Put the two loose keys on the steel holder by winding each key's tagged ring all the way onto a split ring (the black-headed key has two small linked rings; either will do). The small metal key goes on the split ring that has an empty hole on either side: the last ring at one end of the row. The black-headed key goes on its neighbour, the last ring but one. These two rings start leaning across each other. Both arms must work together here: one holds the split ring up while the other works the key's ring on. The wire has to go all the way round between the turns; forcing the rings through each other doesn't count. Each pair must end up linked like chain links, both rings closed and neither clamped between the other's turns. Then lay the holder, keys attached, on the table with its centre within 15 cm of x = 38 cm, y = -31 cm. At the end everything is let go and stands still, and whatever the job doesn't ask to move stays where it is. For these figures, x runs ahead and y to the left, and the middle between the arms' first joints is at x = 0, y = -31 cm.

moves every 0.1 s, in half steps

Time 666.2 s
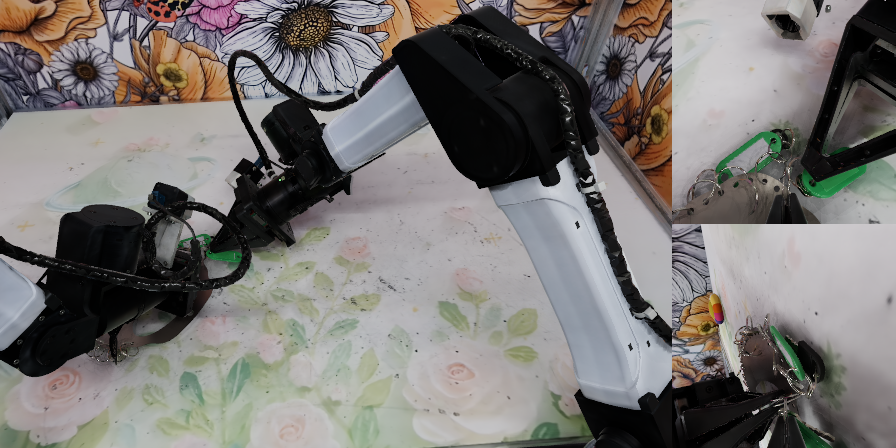C545 R455621365417548473546587514001 L453621362527554579593505465004

R500508506506502496500 L502494502
R500510506506502496500 L502494502
R500510506506502496500 L502494502
R500510506506502496500 L502494502
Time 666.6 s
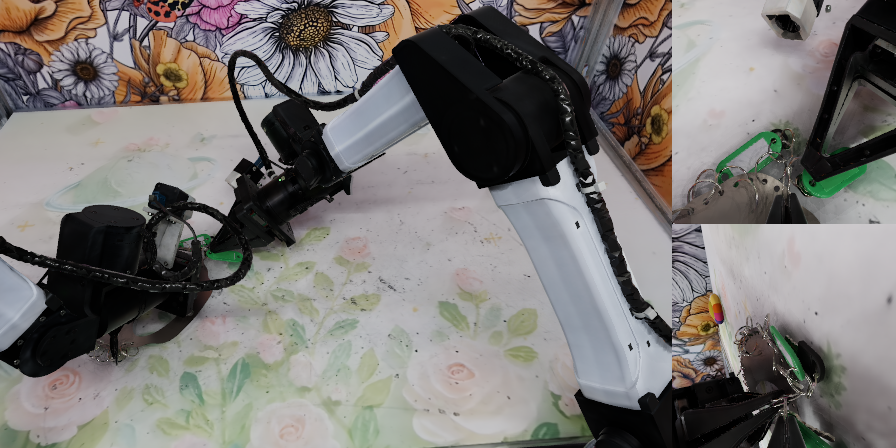C545 R455621365417548473546587514001 L453621362527554580594506465004

R500510506506502496500 L502494502
R500510506506502496500 L502494502
R500510506506502496500 L502494502
R500510506506502496500 L502494502
R500510506506502496500 L502494502
R500510506506502494500 L500492502506496500500
R500510506506502494500 L502490502508494502500
R500510506506502496500 L500486502510492505500
R500510508506502496500 L500484502510492505500
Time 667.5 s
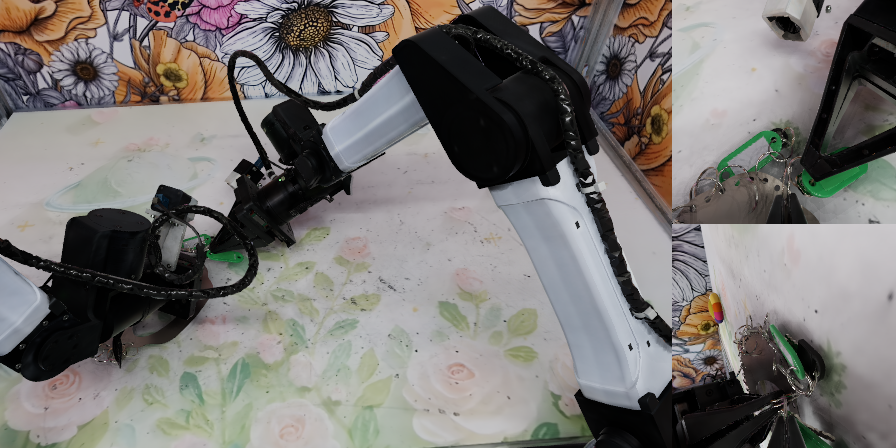C545 R455621365417548472546587514001 L453621361524553581594509467004

R500510508506504496500 L500482502510492505500
R500510508506504494500 L500480504512490505500
R499510510508504496500 L498480506510492503500
R499510512508504496500 L498480508510494499500
